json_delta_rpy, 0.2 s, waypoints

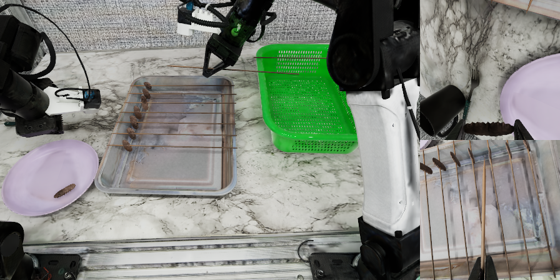R 388 -25 159, -5 54 -84, 97 -19 -18, 2. L 280 301 114, 47 11 -87, -85 -21 -49, 45. Camera -124 -39 500, 66 2 -75, 0 -100 -2

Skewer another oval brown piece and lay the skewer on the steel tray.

{"right": {"position": {"x": -15.7, "y": 34.3, "z": -1.6}, "rotation": {"roll": 1.3, "pitch": 2.3, "yaw": -2.4}, "grip": 0.00}, "left": {"position": {"x": 29.7, "y": -15.7, "z": 13.5}, "rotation": {"roll": 1.6, "pitch": -13.0, "yaw": -8.0}, "grip": 0.48}}
